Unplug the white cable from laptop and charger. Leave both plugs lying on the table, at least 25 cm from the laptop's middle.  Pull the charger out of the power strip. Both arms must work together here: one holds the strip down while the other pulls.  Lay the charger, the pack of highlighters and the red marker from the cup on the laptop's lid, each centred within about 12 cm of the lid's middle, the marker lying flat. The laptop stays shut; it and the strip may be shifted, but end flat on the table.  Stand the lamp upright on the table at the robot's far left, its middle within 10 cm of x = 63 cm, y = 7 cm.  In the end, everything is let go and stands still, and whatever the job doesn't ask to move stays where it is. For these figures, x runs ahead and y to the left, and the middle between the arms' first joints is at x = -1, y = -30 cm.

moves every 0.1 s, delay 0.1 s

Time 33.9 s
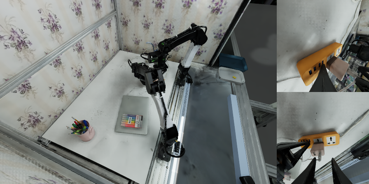C551 R543669433502600501595498530039 L530684430565571528563429533000

R492519500 L496532489491501508500
R495517500 L495540485488501509500
R498514500 L495548481486501510500
R494503499500500503460 L495547481486501510500
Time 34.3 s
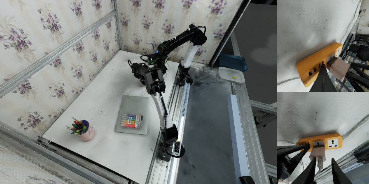C551 R543673433502600501595498530039 L530684430565571528563429533000

R494502499499500503460 L495547481486501510500
R498502500500500501482 L495547481486501510500
R501502501500500500487 L495547481486501510500
R501502501500500500487 L495547481486501510500
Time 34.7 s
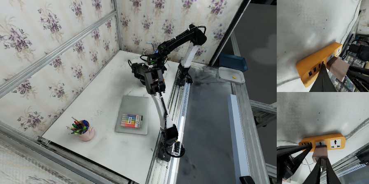C551 R541673433500600500595500530014 L530684430565570529562429533000

R501502501500500500487 L495547481486501510500
R501497501 L495547481486501510500
R500492501 L495547481486501510500
R500486501 L495547481486501510500
R500482501 L495547481486501510500
R500481501 L495547481485501510500
R500479500 L494547480485501511500
R499477500 L493547480485501511500
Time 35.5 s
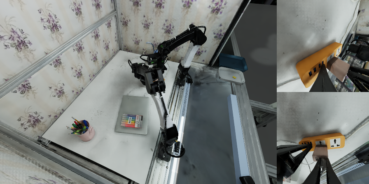C551 R542672433501600500595499530014 L530684430566570529562428532000

R498475500 L492547480485501511500
R497476500 L492547480485501511500
R499479500 L492547480485501511500
R499480500 L492547480485501511500
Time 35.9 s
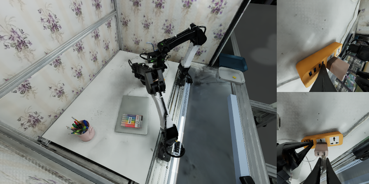C551 R542668433502600501595498530014 L530684430566570529562428532000

R498482500499500503490 L492547480485501511500
R496484500499500504490 L492547480485501511500
R496486500499500504490 L492547480485501511500
R495487500499500504490 L492547480485501511500
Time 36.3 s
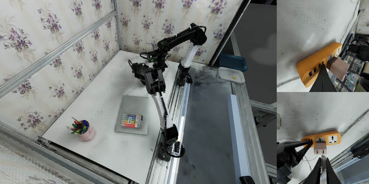C551 R542667433503600501595497530014 L530684430566570529562428532000

R495487499499500504490 L492547480485501511500
R495487499499500504490 L492547480485501511500
R496489500499500504490 L492547480485501511500
R498494500 L492547480485501511500
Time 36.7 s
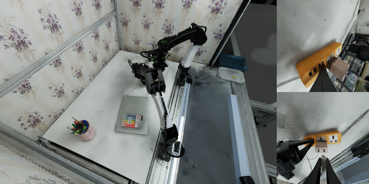C551 R541664433500600500595500530014 L530684430566570529562428532000

L492547480485501511500
L492547480485501511500
L492547480485501511500
L492547480485501511500
R504502492506495503490 L493533487489500509500
R508503483512491507490 L494519493494500506500
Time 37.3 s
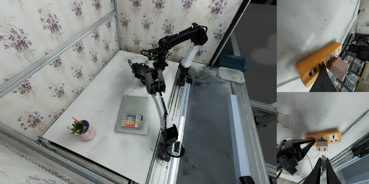C551 R541664433499600501595500530014 L530684430566570529562428532000

R508503485511492507490 L494519493494500506500
R510506485513493509490 L495505498497500504500
R508508487515495510490 L496490502501500502500
R506508489513496509490 L496490503
